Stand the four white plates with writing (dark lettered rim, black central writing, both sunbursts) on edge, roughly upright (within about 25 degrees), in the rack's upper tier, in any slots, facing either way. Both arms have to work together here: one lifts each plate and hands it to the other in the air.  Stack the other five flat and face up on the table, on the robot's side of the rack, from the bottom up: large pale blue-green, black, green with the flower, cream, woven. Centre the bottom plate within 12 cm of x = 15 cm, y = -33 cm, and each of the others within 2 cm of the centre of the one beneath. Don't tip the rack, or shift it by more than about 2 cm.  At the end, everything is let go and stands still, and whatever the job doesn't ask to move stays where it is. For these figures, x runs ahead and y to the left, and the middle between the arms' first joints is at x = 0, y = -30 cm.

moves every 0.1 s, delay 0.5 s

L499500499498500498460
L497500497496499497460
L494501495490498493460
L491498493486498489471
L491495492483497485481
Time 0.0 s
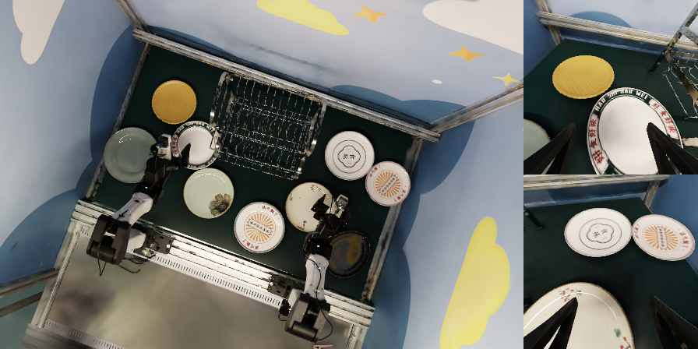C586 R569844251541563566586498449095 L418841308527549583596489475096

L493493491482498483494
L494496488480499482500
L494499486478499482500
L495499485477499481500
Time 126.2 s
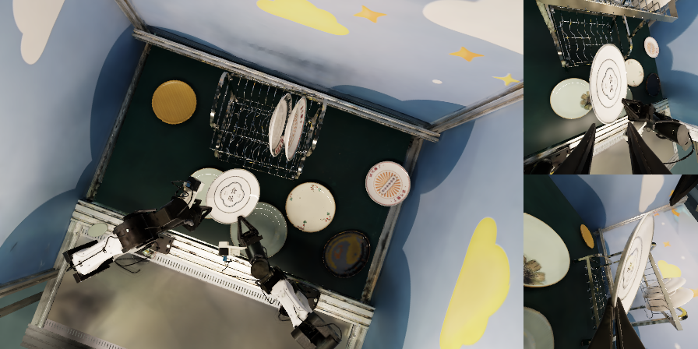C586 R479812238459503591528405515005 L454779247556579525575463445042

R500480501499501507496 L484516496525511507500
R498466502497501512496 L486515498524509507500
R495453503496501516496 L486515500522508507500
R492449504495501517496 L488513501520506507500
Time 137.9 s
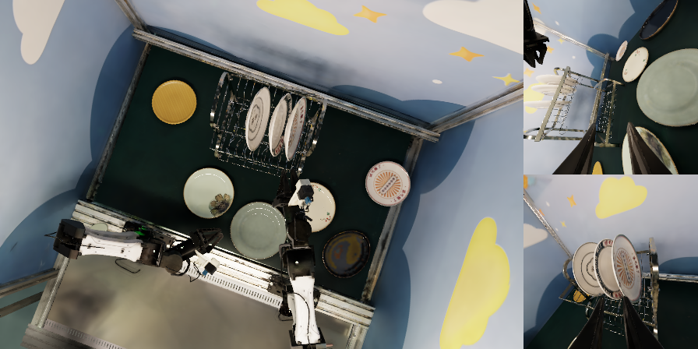C586 R521758273490516598594535503026 L464813224588520543501589455042

R528564487486512517500
R528566487486512517500
R529568486486513518500
R528567486487512518500
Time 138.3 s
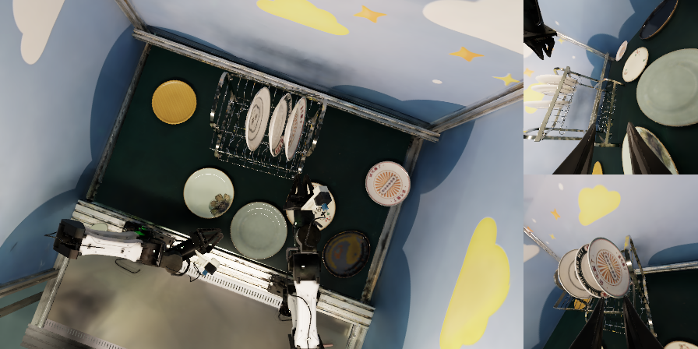C586 R531761269500517599588547492026 L464813224588521543501589455042

R528568485487512519500
R528569485487512519500
R527569485488512520500
R525569484488511519500
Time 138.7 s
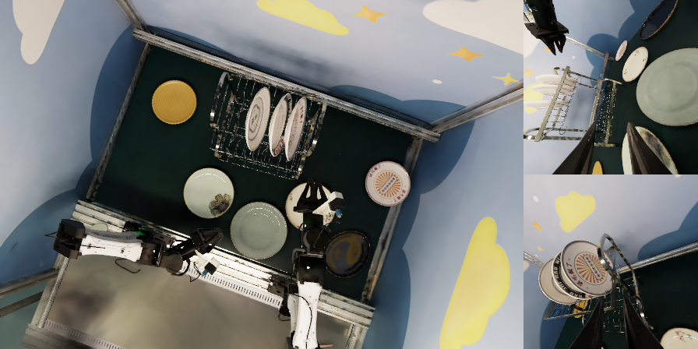C586 R540769267509519598580558482026 L464814224588521543501589455042

R525569483489511520500
R524569483489511521500
R523567483489511520500
R523568482489511521500
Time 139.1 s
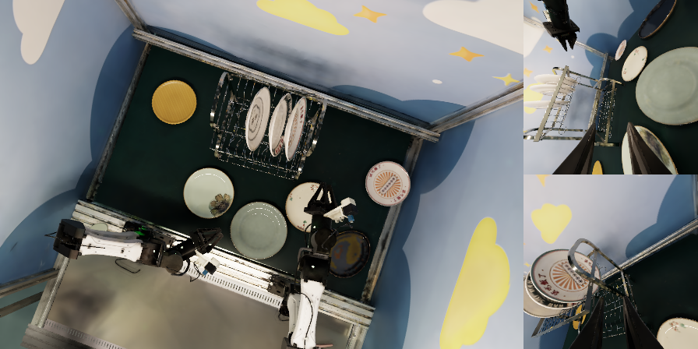C586 R551779264519522596568567471026 L463814224587521543500589455042

R523571482489511522500
R522574483488511522500
R522578484487511523500
R522578483488511523500
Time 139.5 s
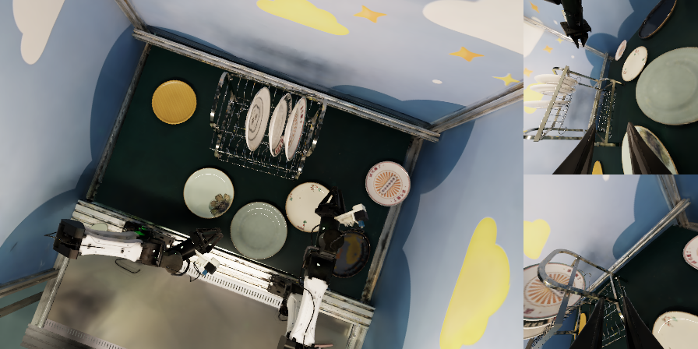C586 R561789260528525593555575463026 L463814224588521543501589455042

R521576481488511523500
R520576480489511523500
R519575480489511524500
R518574480489511524500
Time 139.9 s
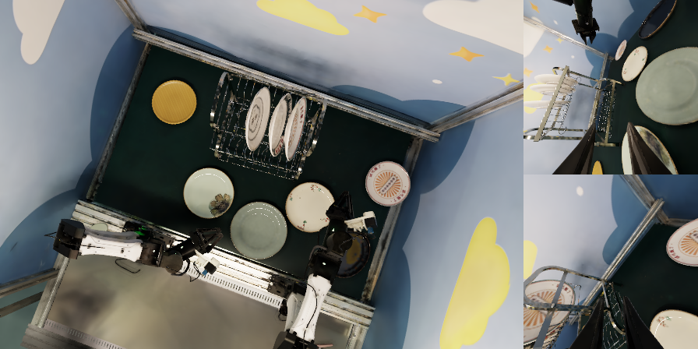C586 R571797257535529589540582458026 L463814224588521543501589455042

R518575479489511524500
R517575478490512525500
R515575477490511525500
R514576477490512525500
